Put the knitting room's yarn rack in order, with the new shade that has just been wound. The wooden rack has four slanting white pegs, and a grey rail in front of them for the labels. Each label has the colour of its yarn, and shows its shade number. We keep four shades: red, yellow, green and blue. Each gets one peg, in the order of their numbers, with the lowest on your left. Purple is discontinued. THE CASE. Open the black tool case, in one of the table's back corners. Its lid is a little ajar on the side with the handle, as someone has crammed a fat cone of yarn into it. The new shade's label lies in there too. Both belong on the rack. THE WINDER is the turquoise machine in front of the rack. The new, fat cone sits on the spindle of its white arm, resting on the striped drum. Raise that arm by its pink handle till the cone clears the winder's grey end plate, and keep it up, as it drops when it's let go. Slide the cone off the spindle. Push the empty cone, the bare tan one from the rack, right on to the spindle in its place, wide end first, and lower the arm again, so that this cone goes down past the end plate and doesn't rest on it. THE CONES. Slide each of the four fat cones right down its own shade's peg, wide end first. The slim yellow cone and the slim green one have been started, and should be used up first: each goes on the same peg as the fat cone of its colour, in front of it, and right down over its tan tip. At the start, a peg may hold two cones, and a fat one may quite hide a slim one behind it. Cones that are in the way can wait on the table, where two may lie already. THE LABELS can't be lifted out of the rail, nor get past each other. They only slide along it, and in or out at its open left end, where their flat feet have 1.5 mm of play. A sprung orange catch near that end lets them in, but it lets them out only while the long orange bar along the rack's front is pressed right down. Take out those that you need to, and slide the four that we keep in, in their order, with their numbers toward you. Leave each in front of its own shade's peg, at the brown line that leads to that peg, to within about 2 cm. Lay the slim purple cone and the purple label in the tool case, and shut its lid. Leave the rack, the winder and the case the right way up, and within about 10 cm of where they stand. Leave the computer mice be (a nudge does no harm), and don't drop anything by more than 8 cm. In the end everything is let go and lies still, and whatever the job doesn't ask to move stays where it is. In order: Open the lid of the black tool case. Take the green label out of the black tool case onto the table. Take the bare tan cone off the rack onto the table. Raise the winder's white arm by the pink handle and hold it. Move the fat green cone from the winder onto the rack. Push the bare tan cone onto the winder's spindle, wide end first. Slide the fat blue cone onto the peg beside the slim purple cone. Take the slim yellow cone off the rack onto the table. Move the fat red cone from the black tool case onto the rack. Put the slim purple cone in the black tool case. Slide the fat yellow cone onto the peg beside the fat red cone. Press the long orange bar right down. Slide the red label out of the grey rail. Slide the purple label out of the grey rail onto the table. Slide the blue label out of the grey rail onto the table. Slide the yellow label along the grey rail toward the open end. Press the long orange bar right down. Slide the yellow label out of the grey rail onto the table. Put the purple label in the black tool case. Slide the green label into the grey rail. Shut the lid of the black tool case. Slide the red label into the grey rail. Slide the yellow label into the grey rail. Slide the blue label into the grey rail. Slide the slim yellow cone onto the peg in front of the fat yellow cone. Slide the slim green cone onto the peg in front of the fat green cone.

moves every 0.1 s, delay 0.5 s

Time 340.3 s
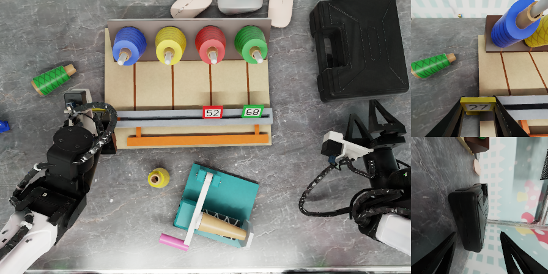C584 R592662286488524596506403525072 L447667286497565576600504501043

hold
hold
hold
hold
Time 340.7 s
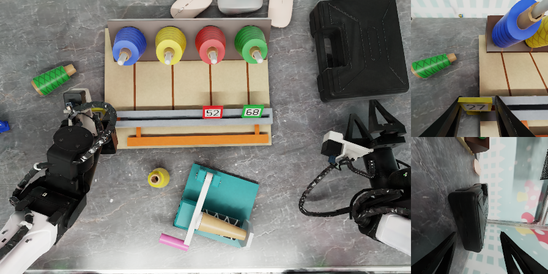C584 R592662286488524596506403525072 L447667286496565576600504502050

hold
L503502499500499500500
L506502499499498500500
L513502500499497499500
L520503501499496499500
L524505500498497500500
L526507498497497500500
L533506497
L537505497
